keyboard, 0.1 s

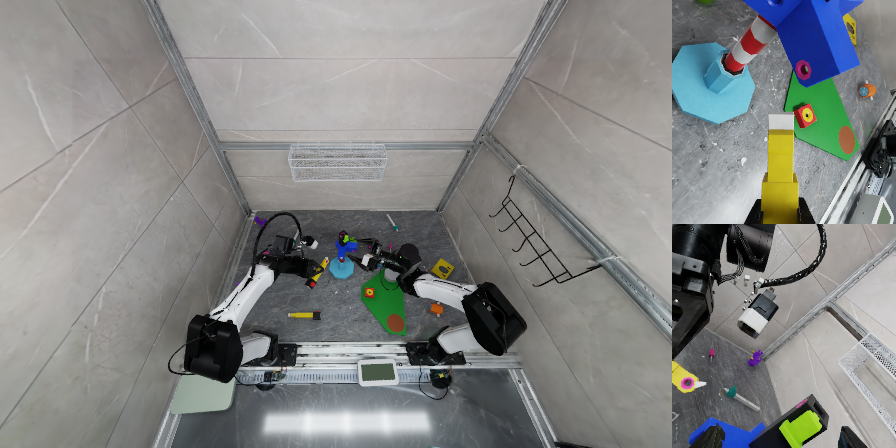R 71 635 419, -94 -8 34, 28 -74 61, 67. L -63 723 382, 75 62 22, 63 -59 -50, 17. Camera 910, 0 76 65, 100 0 0

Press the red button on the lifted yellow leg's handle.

R> a7 r3 s5 i3 q2 L> d2 r6 w2 k2 q2 l2 x17
